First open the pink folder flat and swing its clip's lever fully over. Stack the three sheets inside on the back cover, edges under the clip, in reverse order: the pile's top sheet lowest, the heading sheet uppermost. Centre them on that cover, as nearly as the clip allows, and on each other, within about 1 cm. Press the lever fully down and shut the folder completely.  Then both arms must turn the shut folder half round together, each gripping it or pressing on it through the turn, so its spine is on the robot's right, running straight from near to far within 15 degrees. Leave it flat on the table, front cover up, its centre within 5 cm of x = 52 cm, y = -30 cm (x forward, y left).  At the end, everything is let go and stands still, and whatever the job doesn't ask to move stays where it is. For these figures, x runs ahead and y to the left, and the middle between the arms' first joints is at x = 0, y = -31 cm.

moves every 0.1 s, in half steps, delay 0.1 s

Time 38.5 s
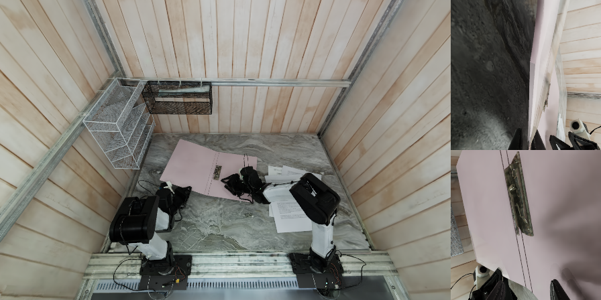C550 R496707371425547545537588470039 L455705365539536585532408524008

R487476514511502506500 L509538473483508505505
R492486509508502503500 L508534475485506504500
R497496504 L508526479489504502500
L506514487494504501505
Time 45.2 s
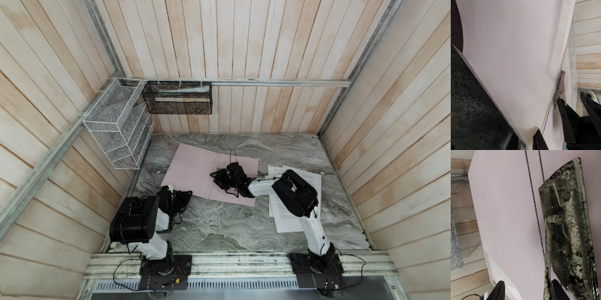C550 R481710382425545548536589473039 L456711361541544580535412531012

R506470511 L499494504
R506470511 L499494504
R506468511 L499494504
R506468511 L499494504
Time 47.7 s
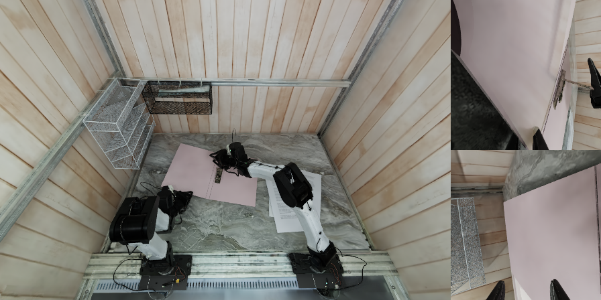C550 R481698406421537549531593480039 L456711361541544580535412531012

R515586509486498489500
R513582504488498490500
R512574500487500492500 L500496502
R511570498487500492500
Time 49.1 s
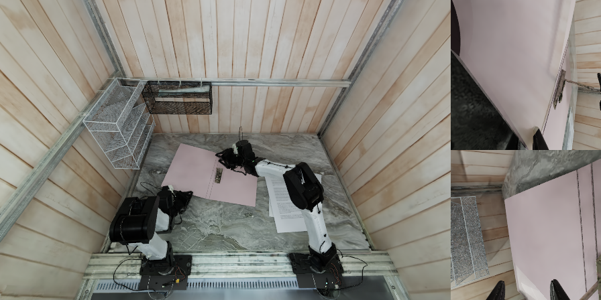C550 R489693401421540547533592478039 L456711361541544580535412531012

R510524491493500495500
R507514495
R502504498
hold
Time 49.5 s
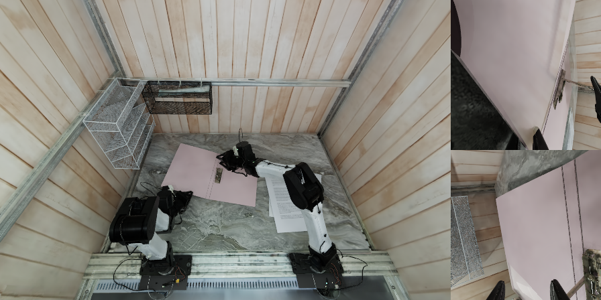C550 R490696400422543545535590475039 L456711361541544580535412531012

hold
hold
R501500470
R502502440
R500496441
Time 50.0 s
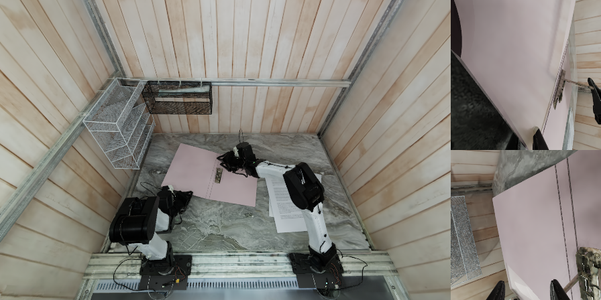C550 R491699398423546544537589473039 L456711361541544580535412531012

R481476442509500506500
R465468445512500510500
R469472452512502510500
R459486477511504510500
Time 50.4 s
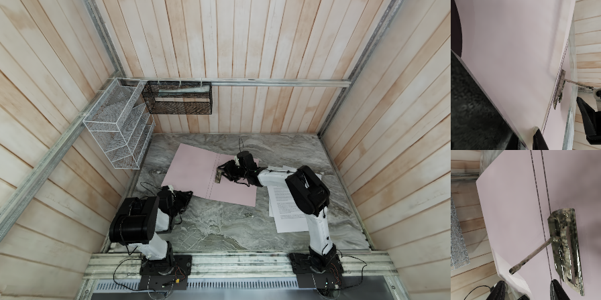C550 R491703386423548541540587472039 L456711361541544580535412531012

R455490505509506510500
R457490517509508508500
R457502525507508507500
R463512528503506505500
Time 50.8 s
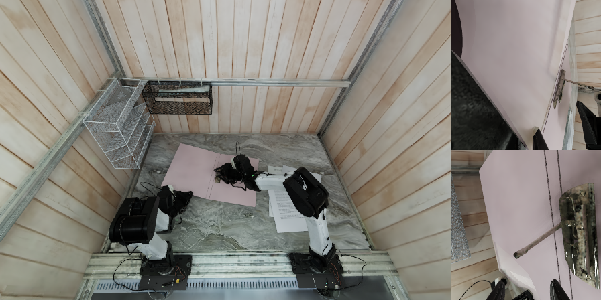C550 R486702383421545542538589475039 L456711361541544580535412531012

R465516529501506504500
R474510524502506502500
R475508518502506502500
R475510516
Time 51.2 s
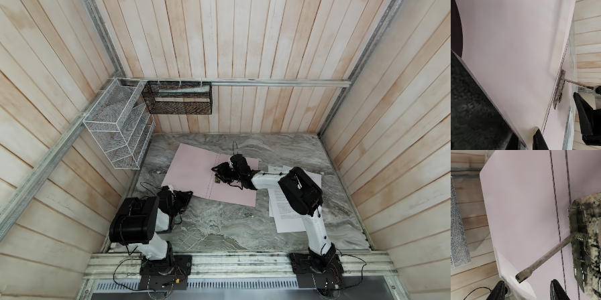C550 R484703386422544543537590476039 L456711361541544580535412531012

R473514518
R473518516
R473520516
R478518512
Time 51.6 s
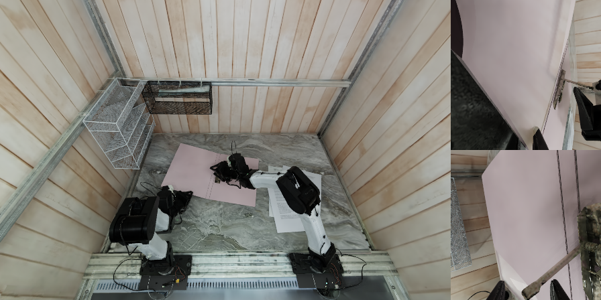C550 R482703388421543544537590476039 L456711361541544580535412531012

R481516507
R485514504
R485512504
R485512504
R485512504
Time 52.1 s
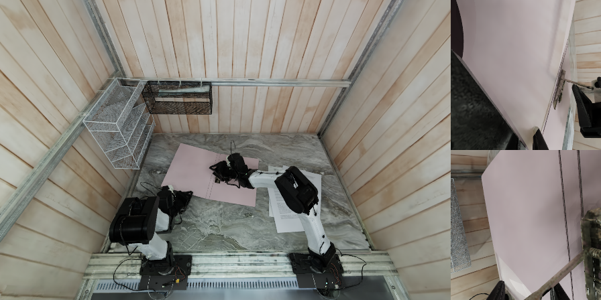C550 R481704389421543544536590476039 L456711361541544580535412531012

R489512502
R495508503
R499504504
R499498504
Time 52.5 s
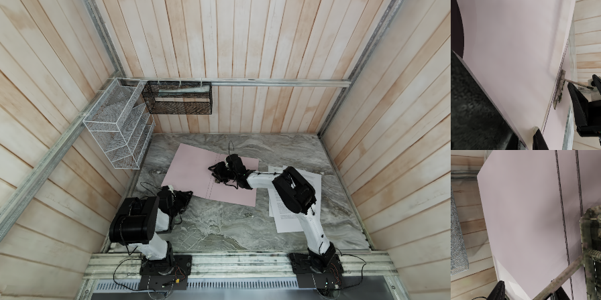C550 R479706389422544545536590475039 L456711361541544580535412531012

R500496502
hold
hold
R499496516
R497496530
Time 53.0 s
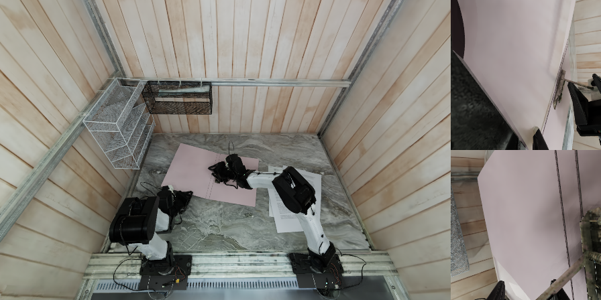C550 R479706389422544545536590475039 L456711361541544580535412531012

R499496540
R506504537
R516510539
R518514539
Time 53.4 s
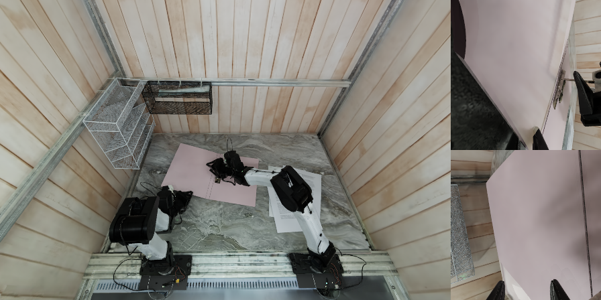C550 R477703395422542547534591476039 L456711361541544580535412531012

R516516537499496496500
R515516533499494496500
R515520529499494496500
R515520529498494498500
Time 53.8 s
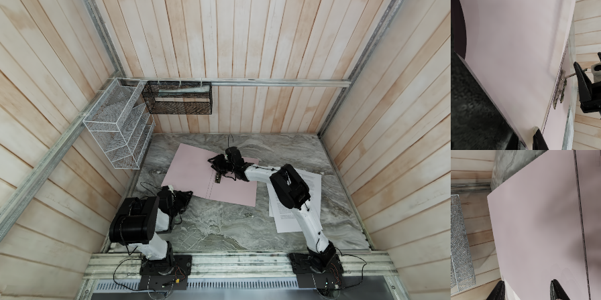C550 R478704401422542547534591476039 L456711361541544580535412531012

R518522527496494497500
R518524525496494497500
R519524519498494498500
R518526515498494498500
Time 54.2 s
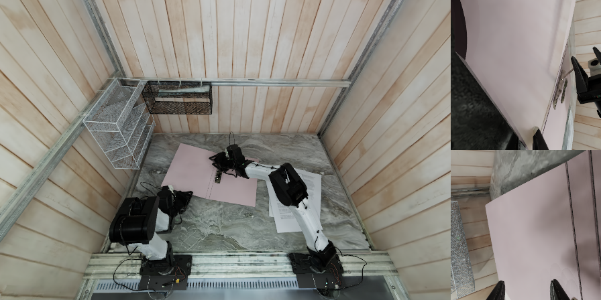C550 R479706407422542547534591475039 L456711361541544580535412531012

R516526511498494498500
R515524509
R511516506
R510508504
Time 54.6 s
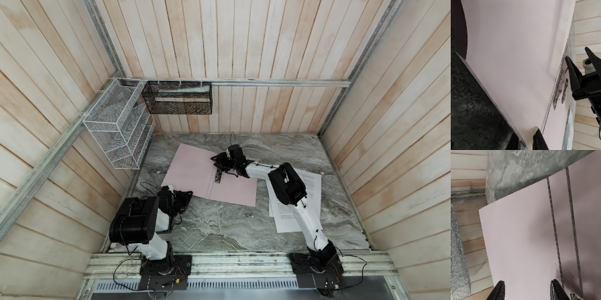C550 R481710408422543546535590474039 L456711361541544580535412531012

R508506501
R508506501
R508506501
R508506501
R523476486
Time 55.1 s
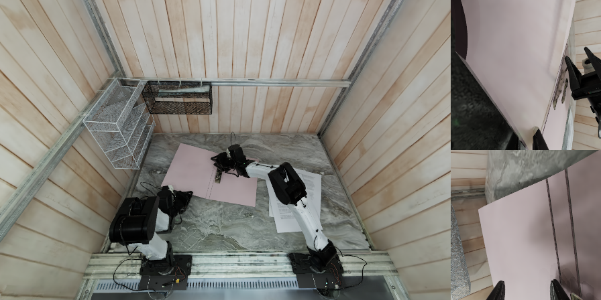C550 R481710408422543545535590475039 L456711361541544580535412531012

R538446470
R550420454
R557392449
R536400466
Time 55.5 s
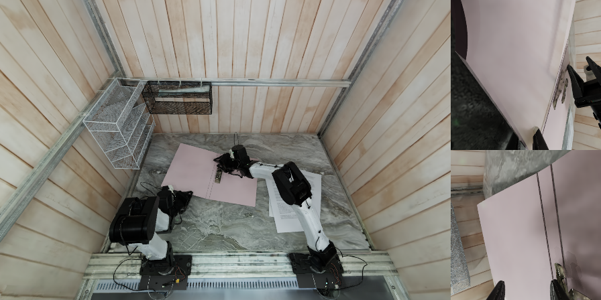C550 R487707404422545544537589474039 L456711361541544580535412531012

R518422479506500503500
R507458485
R505486485
R505486485
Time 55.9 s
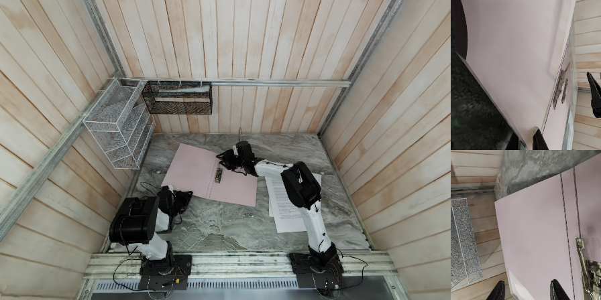C550 R489698402422543545535590475039 L456711361541544580535412531012

R504480487
R502478488
R499472494
R498476500
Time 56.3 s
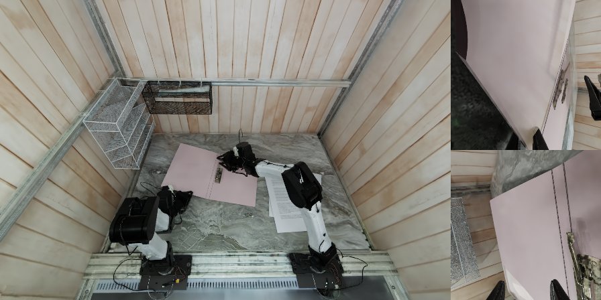C550 R490698401422544545536590474039 L456711361541544580535412531012

R500490500
hold
R500506500
R500506500
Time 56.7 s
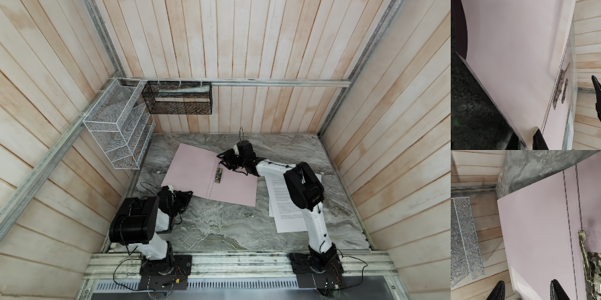C550 R490695401422543545535590475039 L456711361541544580535412531012

R502506500
R502506500
R500506500
R500504500
R500504500
R500504502
hold
R519488495506486491495 L500500502500500500514
R537470488511474484495 L500500502500500500509
R552454478516462478492 L500500500500502500505
R562432478520456479492
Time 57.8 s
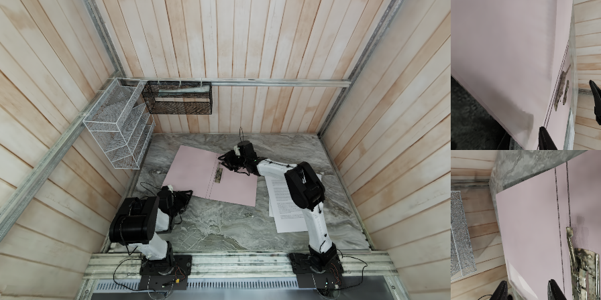C550 R493697399422548540542588478034 L456711361540545580535412532022

R562426472524452480492 L493498481496502501500
R559436463522448477492 L484498461489504504500
R559456451518446477492 L473496443487502506500
R564468448516444474492 L471506428481504507500
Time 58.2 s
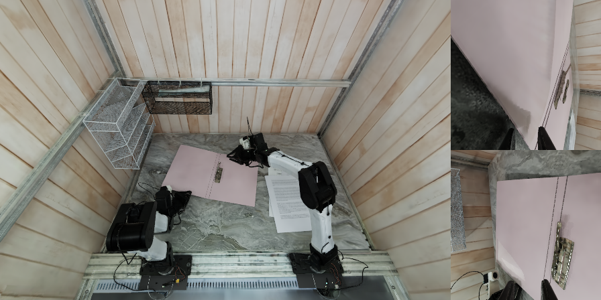C550 R504688398421553531555584498022 L453709360538545581537412531021

R560476447514450476492 L504502426475510502517
R555476448514454480492 L537494427472516497517
R547476451511458484494 L556482434475518494509
R544476453511460486495 L566482442475518492500
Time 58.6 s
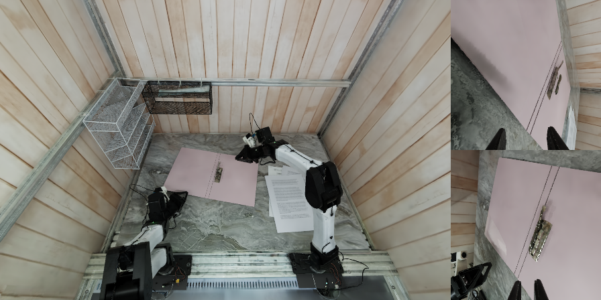C550 R514687393423561518564575517010 L453701353538546580541414530037

R546474457511460486495 L570486447475514490500
R548476455508462487495 L571490451475508492500
R548476455508462487500 L568490457477504492500
R548480453506464487500 L565486464481500493500
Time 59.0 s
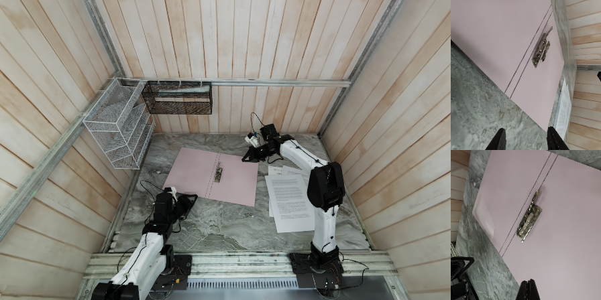C550 R522685389427567510567567533000 L466696346550548572542414528037

R549482451506464487500 L562486470485498493500
R551484452506464487506 L561486474487496494500
R552484454507466485500 L562484480491494494500
R552484456509466483500 L563478486493494495500
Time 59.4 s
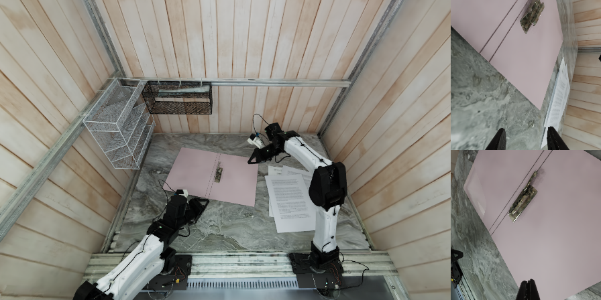C550 R529685384431572502565560547000 L480694339557550565543414528037

R554484456509466483500 L565476489495494493500
R554486454509466481500 L568474493497494491500
R556488455507468481500 L572470496500494490500
R558490455507468481500 L576468496502494488500
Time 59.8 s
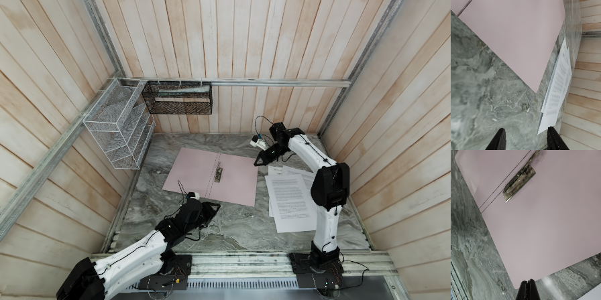C550 R537684380437578497560551561000 L492693334561553559545416529037

R558490455507468481500 L580466497504494487500
R558490455507468481500 L580468497502496486500
R559492453505468481500 L584466498503496484500
R557496451503468480500 L585468498503498482500
